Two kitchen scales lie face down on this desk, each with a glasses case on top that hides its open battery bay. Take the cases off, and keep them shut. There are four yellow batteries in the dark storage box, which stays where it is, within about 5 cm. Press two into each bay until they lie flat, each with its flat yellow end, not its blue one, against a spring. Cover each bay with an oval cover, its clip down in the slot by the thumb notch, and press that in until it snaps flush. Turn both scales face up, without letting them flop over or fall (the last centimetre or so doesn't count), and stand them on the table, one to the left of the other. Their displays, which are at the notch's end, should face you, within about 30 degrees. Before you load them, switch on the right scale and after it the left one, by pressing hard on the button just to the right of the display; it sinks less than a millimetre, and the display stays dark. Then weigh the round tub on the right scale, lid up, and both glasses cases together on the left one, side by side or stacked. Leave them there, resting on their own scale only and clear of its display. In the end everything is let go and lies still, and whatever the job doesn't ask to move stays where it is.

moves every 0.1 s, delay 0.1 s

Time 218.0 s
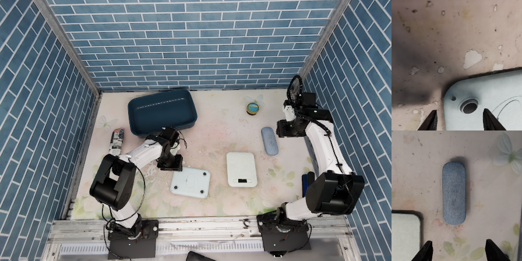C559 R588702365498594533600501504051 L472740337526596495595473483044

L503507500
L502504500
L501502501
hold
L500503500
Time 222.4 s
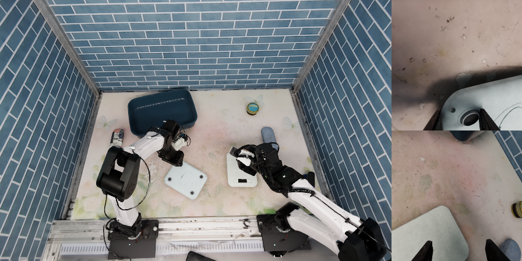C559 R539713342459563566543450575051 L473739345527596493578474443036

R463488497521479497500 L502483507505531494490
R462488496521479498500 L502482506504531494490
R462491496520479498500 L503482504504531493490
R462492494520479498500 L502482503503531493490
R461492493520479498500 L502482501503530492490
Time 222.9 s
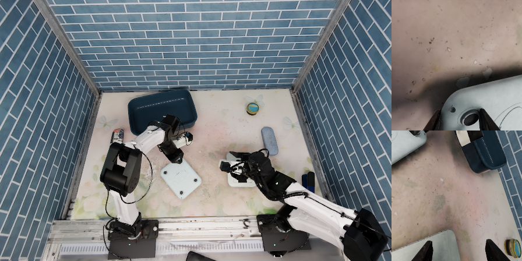C559 R527714338445554564519434572051 L473737348528595489553475419036

R460490492520478498500 L502482500502530492490
R459490491520477499500 L502482498501530491490
R459490491520477499500 L502481497501531491490
R459491489520476499500 L501481495500530491490
R459490488520476499500 L501481494500530491490
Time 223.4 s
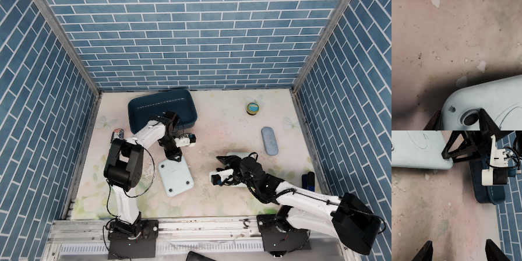C559 R514717334432547556495421561051 L473735350529594482522476406036

R459490487519476499500 L500481493499530491490
R458489486519476500500 L499481491498530490490
R457488487519475500500 L498481490497530490490
R456484488520475501500 L497480488496530491490
R454481488521475502500 L497480488496530491490
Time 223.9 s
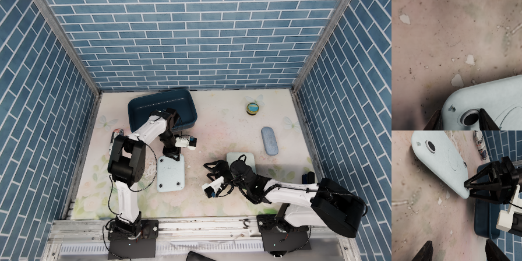C559 R502721328421545542473414543051 L473734350528592473488476404036

R454482487520475502500 L497481488496522493490
R456486487519476501500 L497483488496514495490
R459491489517479501500 L497484489496508496490
R463495491514482502500 L497485490496505497490
R470497493511486503500 L497486491496503497490
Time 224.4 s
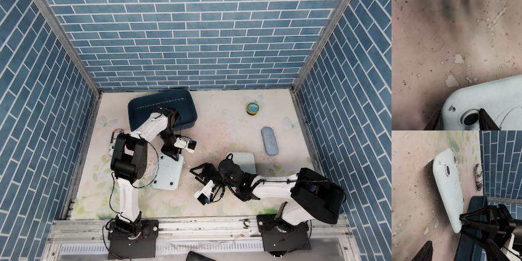C559 R489722324414542528461410518051 L473732349528591468471477407036

R476498497508490504500 L497486492496502498490
R479497499506493505500 L497487492496501499490
R481496500505495505500 L499489492496500499490
R482495500504496505500 L500492490496499500490
R484494500503497505500 L500494491496499500490
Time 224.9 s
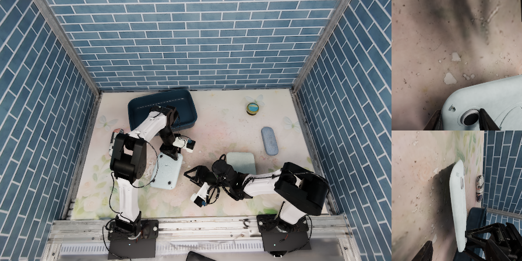C559 R485726323413542524459409512051 L472730348528590466467476409036

R484495501503497505500 L501495495
R485496502503497505500 L501496497
R485497502503498505500 L502497500
R487495501502498505500 L502497501
R488492500502498505500 L501498502
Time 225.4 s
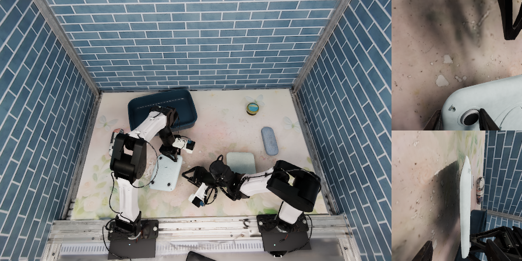C559 R482728324412542523460409511051 L472730347528589464468473409036

R490490501502498504500 L501498501
R490490501502498504500 L501498501
R491491500502498504500 L501498501
R492492500502498504500 L500498501
R493494499501498503500 L500498501
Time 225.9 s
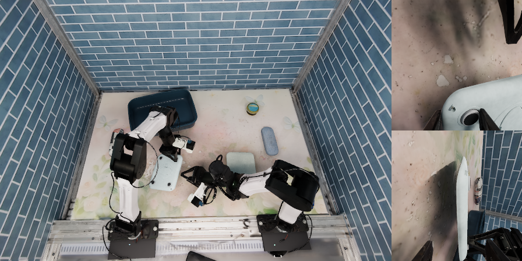C559 R481727324411539523462408509051 L472729347528589464468473409036

R495497499
R497498499
hold
hold
hold
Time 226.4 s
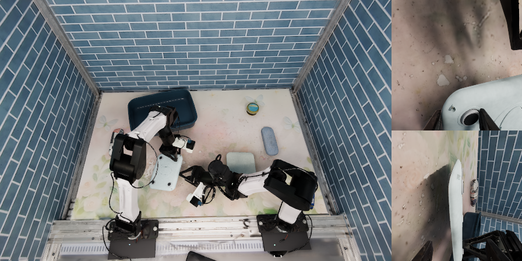C559 R480725324410537522463407508051 L472729347528589464468474409036

hold
R492507502503499501500
R484511504505498503500
R485510504505498503500
R485504504504499503500
R485496505503500504500
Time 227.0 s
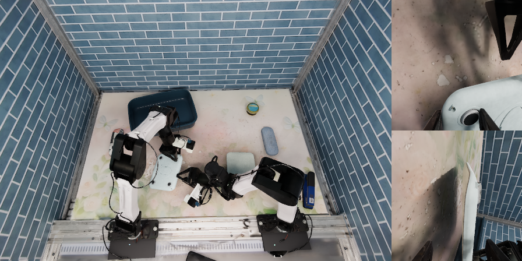C559 R476731324410537521463407505051 L472729347528589464468474409036

R483495506502501503500
R490499504
R494502504
R495504505
R494505506
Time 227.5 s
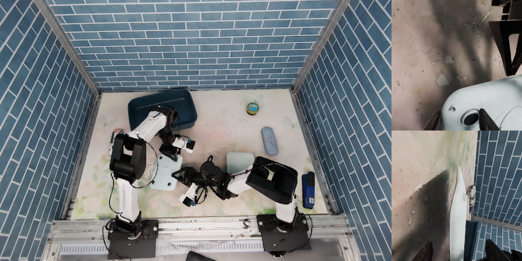C559 R470729325408534520466406503051 L472729347528589464468474409036

R494506506
R494506505
R495505505
R497504504
R500504504
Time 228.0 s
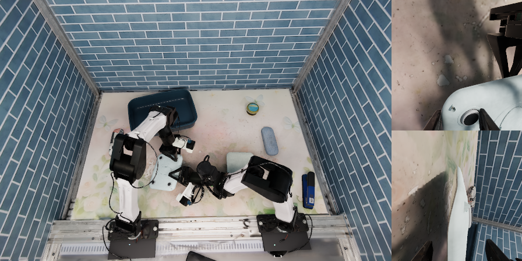C559 R467731326408533520466406502051 L472729347528589464468474409036

R502504503499502499468
R502504503499502499468
R502504503499502499483
R502503503
R502502503
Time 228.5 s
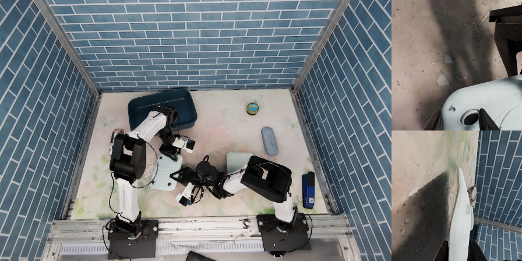C559 R467731326408534521466406502020 L472729347528589464468474409036

R502502503
R502502502499502500480
R501502502499501500480
R501499501500501500487
R501499501500500500487
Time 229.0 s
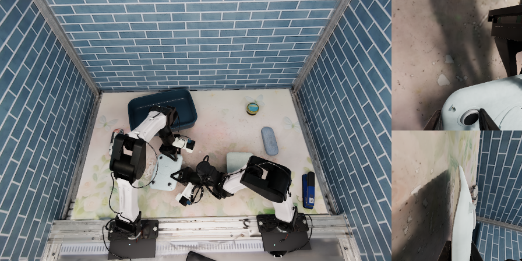C559 R467732326409534521465406503014 L472729347528589465468474409036

R500499500500500500487
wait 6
L500501500500500500517
L500501500500500500517
L500501500500500500516
R498494501502500503490
R497490501503500504490 L501501502
R497490501503500504490 L501501502
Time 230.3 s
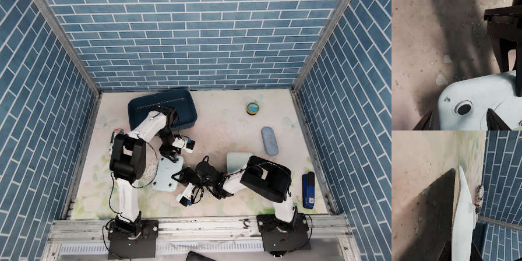C559 R468734326410538521462408506014 L471729347528589464469473409051

R497490502503500504490 L501501502
R498491502503500504490 L501501502
R498491501502499504490 L497490506
R498494500502499503490 L494480510502500499500
R499497500 L486470513504498498500
R499499499 L476467511503496498500
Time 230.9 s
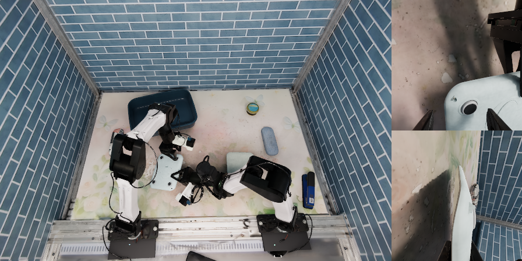C559 R467732326409534522466406504014 L471724350530590468469477408051

L474470507502496499500
R501492501499496498490 L468475504502493500500
R502482504499492498490 L464482501501491501500
R502475505498490498490 L460487499501489502500
R500461509499490499490 L456491499500487502500
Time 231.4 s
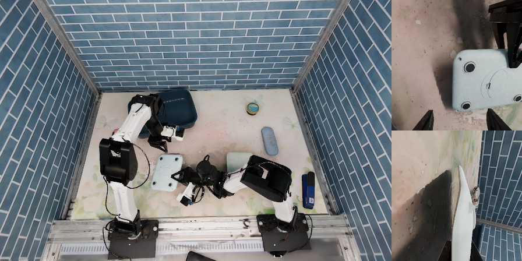C559 R469733327409538517462407504014 L459713355535591478482484403051

R497451509500488501490 L456494498499486503500
R496451506500487501490 L457495499499486503500
R499452504499485499490 L456495499499483504500
R502455503497484497490 L455495498499480504500
R503466500497487496490 L468498497498485504500
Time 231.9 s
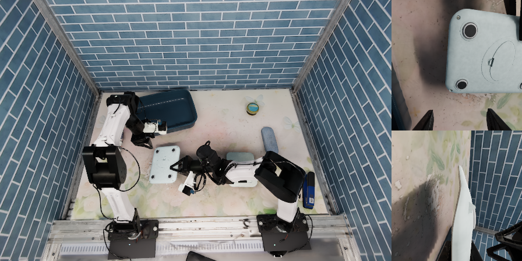C559 R468718332407536506464407499014 L443708356539592489503487401051

R504476496478498498490 L472500498498484504500
R504486491460507499490 L474501499498482504500
R504491490443515499490 L474501500499477504500
R503488493436520500490 L472500502500474504500
R502486496432523500490 L476501503501473505500
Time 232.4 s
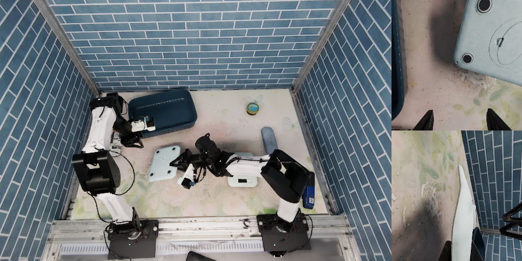C559 R468715332408539500464415538014 L433705355538592499528487405051

R501485496431524500490 L480503505501473505500
R501485496430525501490 L482505506500473505500
R501484497430525501490 L483505507501472505500
R501483497429525501490 L482505507501471505500
R501485496428525501490 L482505507501471505500
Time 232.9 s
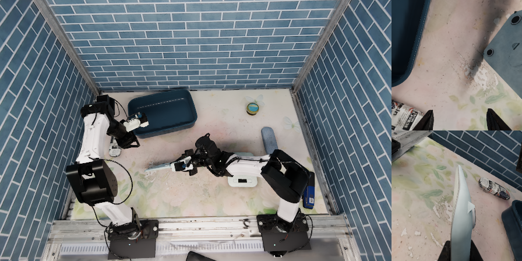C559 R468713333408538500487468594014 L429703355534593511556489418051

R502490493426524500490 L482504509502471505500
R502493491424524499490 L481505509502470505500
R502495488423523499490 L481505509501470505500
R502494489425523499490 L480504509502470505500
R501493490426523499490 L480503510502470505500
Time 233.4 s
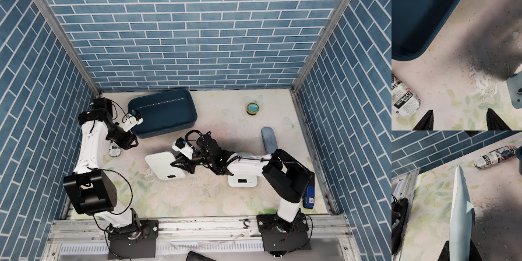C559 R468712334407538500519547586014 L426702355526594522580492441051

R500491491427523500490 L479504509502470505500
R500490492428524500490 L479503509502469505500
R500489493428524501490 L479503509502469505500
R500502498447517500490 L479503509503469505500
R501515503466510500490 L480503509503469506500
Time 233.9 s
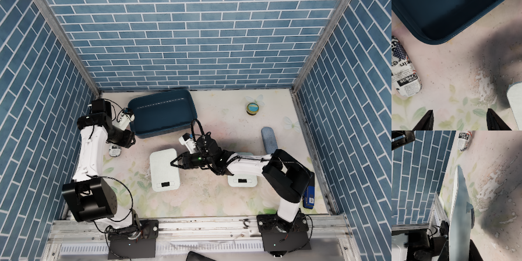C559 R468713334407538498537591518014 L422702356515595529595494471051

R502528508481504500490 L480503509503469506500
R503539510489501500490 L480502510503470506500
R505539511493501500490 L483502509503478505500
R504532509496500501490 L486503508503485505500
R501519505498499502490 L489504507502491505500
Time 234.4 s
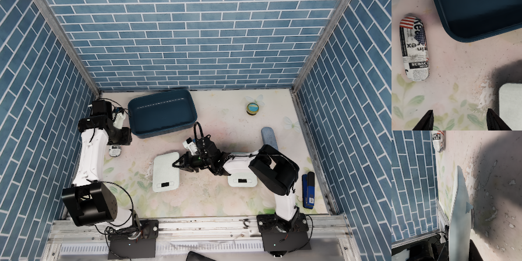C559 R469728337408540498540592502014 L418701357503595532600497499051

R499512502499498503490 L491504507502494505500
R499509500499498503490 L492504507502496504500
R500511499498498502490 L492504507502497504500
R501509498497498501490 L494504506502498504500
R502505498497498501490 L496503505501499503500
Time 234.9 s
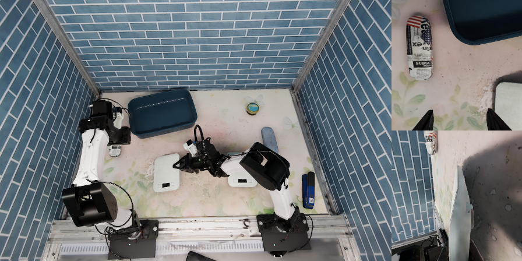C559 R468733338407537497537593504014 L417702358500594534600499504051

R503504498497499499490 L498502503
R503504498497499499490 L499501502
R502505498497499497514
R502506498497499496508
R500508498497499493521
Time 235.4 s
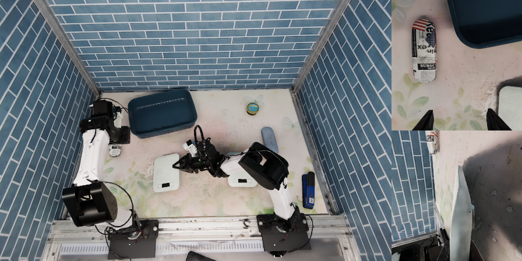C559 R468733338407536497536593504024 L416702358498594535600501504051

R499509498497500491512
R498511498497500488522
R499511499497500487514
R500512499498501487517
R501511498498501487510
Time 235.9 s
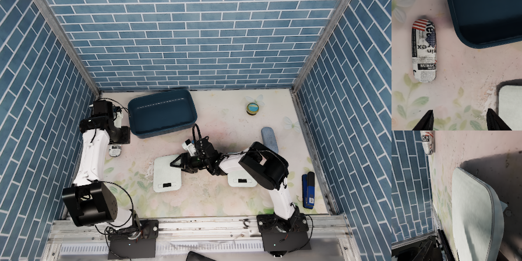C559 R467733339409541496541591504054 L416702359498594534600501504051

R502510497498501489505
R502508497498501491500
R504507497498500488500
R505506497498500484500
R507506497498500481500
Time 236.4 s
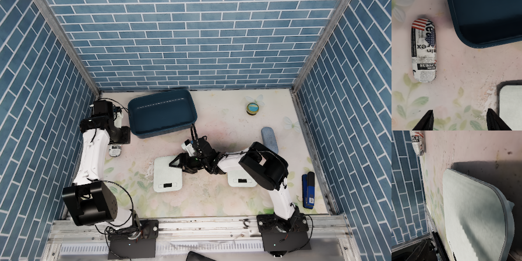C559 R467736340413548496548588503059 L416702359498594534600501504051

R509505496499501479500
R514504495499501477500
R517504495499501475500
R523504495499501475500
R526504494498501475500
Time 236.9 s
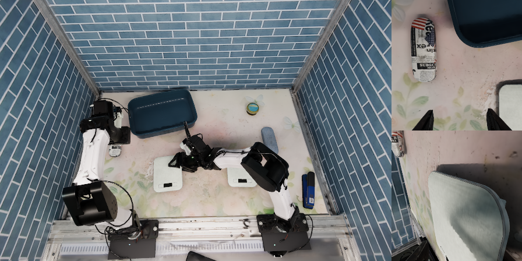C559 R467737340423564498564577504059 L416702358498594534600501504051

R526504492498501479500
R525502492498500483500
R524501491498500486500
R524501492498500487500
R524502492497500487500
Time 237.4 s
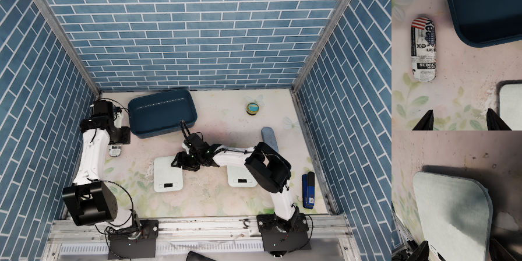C559 R471737340431572498572569504059 L416702358498594534600501504051

R525503492497500487500
R523502492497500488500
R520501493497500489500
R518501494497501490500
R517501495497501491500
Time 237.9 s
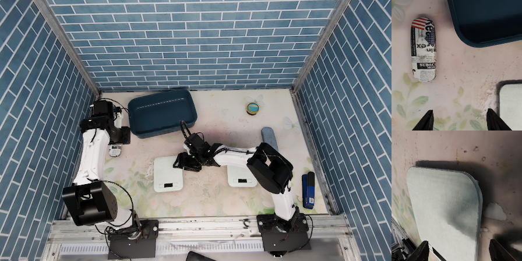C559 R473738339434575497575566505059 L416702358498594534600501504051

R516501495498501491500
R516500495498501492500
R515501495497501492500
R513503494497501493500
R511507494496501494500
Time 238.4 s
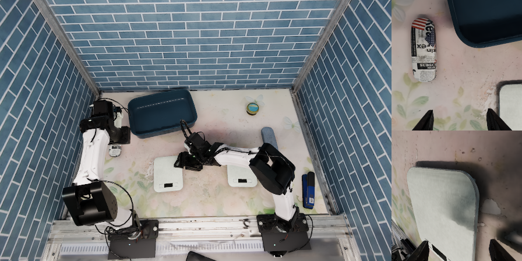C559 R475735340436577499577564506059 L416702358498594534600501504051

R510510493496500494500
R507508494496500496500
R504506496498500497500
R502503498
R500502499
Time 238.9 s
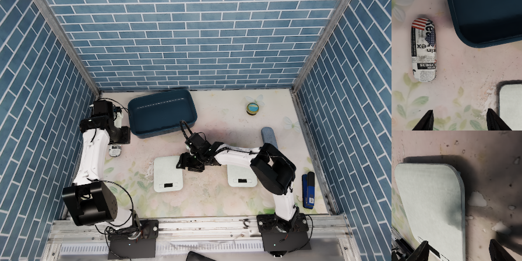C559 R477737338440580497580560503059 L416702358498594534600501504051

hold
hold
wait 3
R505490499 L511505491498500500488
R511479499 L523510483496500499488
R516469498500500499500 L532515474494500499493
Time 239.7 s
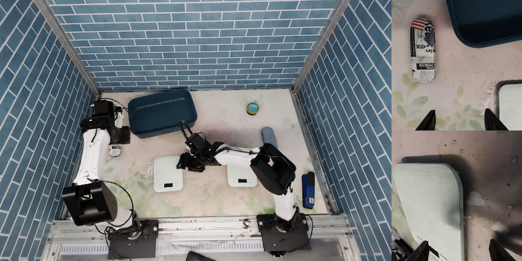C559 R478737338441580497580560503059 L419703358498594533600501502040

R515471499 L523513475495498499500
R523480495499500496487 L521511474495496500486
R531491492499499493487 L523511473495495500486
R540496490498499490493 L527516468493495500492
R535499490498500491500 L521512473494496500500
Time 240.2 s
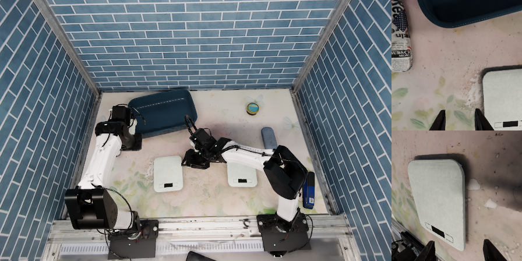C559 R485727338442582498582558504047 L433708350500597526600500499027

R538503488498500489487 L519512474494495500487
R541506486498499488487 L521513472494495500487
R548507485498499486493 L526517467493495501492
R540505488498500489500 L519513472494495501500
R540504488499500489487 L518513473494494501486
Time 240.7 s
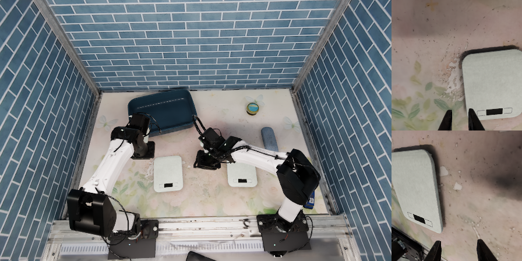C559 R498726335452588499588548504034 L445713342501598518600500498014

R542505486498499488487 L519514473494494501486
R548506484498499486493 L524517468493495501500
R539505487498500488500 L518513473494495501500
R540505486498500488487 L516513473494494501500
R543506485498499487487 L518515472493494501500
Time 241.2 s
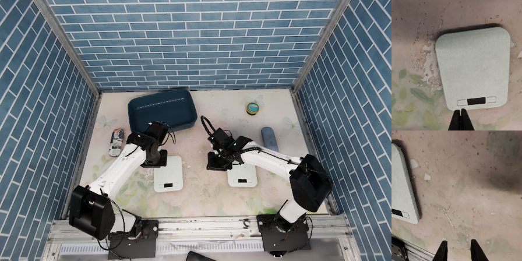C559 R510725333461592499592539504014 L455717334501599513600499499000

R550506484497500486494 L524519467492495501500
R541505486497500488500 L517516473493495501500
R542505485497499488492 L516519474492494501500
R545505483497499486492 L519521474491494501500
R551506482497499485500 L523524471491495501500
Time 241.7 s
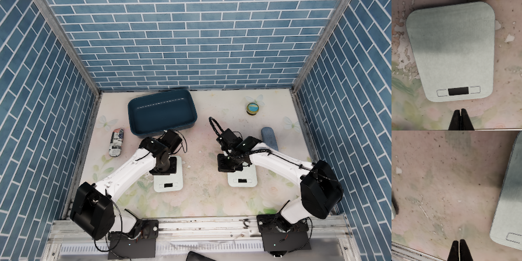C559 R524725330472596500596528504000 L465721326500600507600500499000

R554504481497500484500 L518529476492495501500
R556504481497499484500 L508533483494494501500
R555505480496499484500 L502534488496494501500
R553506480496499484500 L499525492497495501500
R547508481496499485500 L499514494498497500500
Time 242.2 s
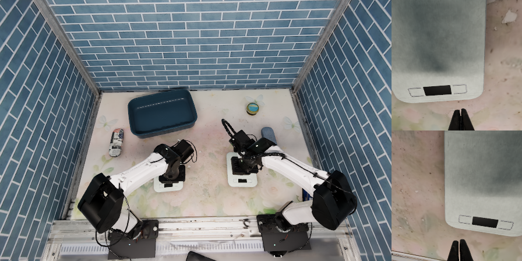C559 R541724327486599502599514503000 L471731321499600501600501501000

R541508482496499487500 L498507496499497500500
R535508484496499489500 L496506494498498501500
R526512486496499491500 L494506493497498502500
R519515488496499493500 L494506492497498502500
R514516489496499494500 L494505492497498502500
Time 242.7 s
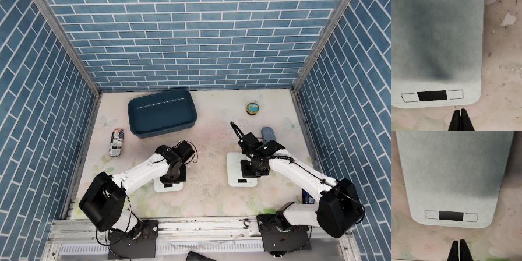C559 R551727325495600502600505504000 L472732321500600502600499503000

R511515492496500496500 L495504494
R509514494497500496500 L497501497
R508514495497500497500 L498500498
R508516494497500497500 L499500498
R508514494497500497500
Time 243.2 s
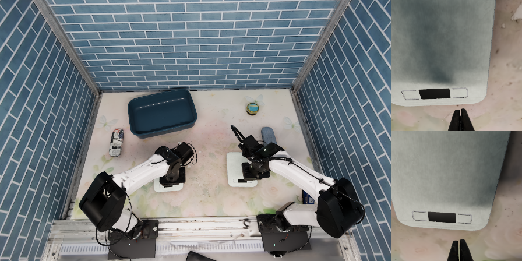C559 R552730324497600501600503505000 L471733320499600500600501504000

R507512494497500497500
R507509494497500497500
R507508494496501497500
R507508493496501496500
R507508493496501496500
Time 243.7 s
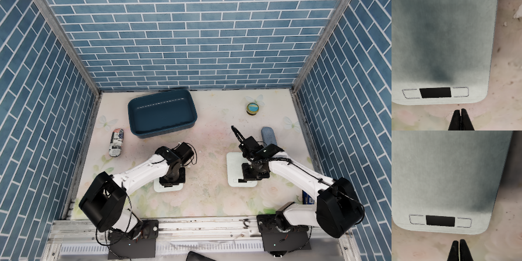C559 R553731324497600501600503505000 L471733320499600500600501504000

R506507493496501497500
R504504495497501498500
R502501498
hold
hold
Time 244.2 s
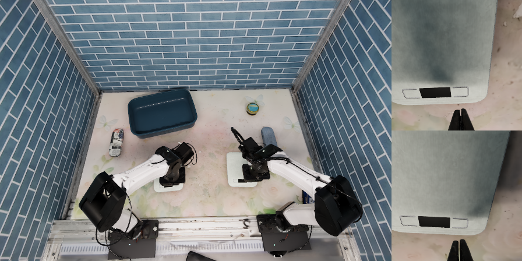C559 R554733323499600499600501504000 L471733320499600500600501504000

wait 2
R501505499
R501510500
R501514501
R500516503
R498514505
R497511506503499502500
